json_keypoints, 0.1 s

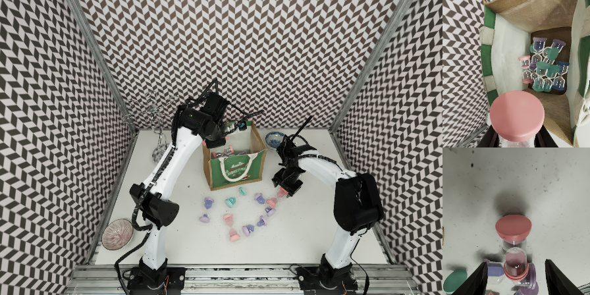R 313 -192 68, -6 8 -99, -74 -67 -1, 58. L 421 80 297, 54 -18 -82, -84 -20 -50, 35. Camera -112 62 883, 63 1 -77, 0 -100 -1
{"right": {"points": [320.4, -201.5, 187.3, 342.0, -165.7, 68.3, 284.3, -217.9, 67.5]}, "left": {"points": [356.7, 101.8, 395.3, 398.3, 74.2, 282.8, 444.2, 85.4, 310.3]}}

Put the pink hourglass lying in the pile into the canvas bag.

{"right": {"points": [323.2, -198.2, 155.4, 346.7, -162.2, 36.7, 288.9, -215.1, 35.0]}, "left": {"points": [399.9, 60.2, 337.1, 454.4, 39.3, 230.6, 485.0, 46.0, 251.7]}}
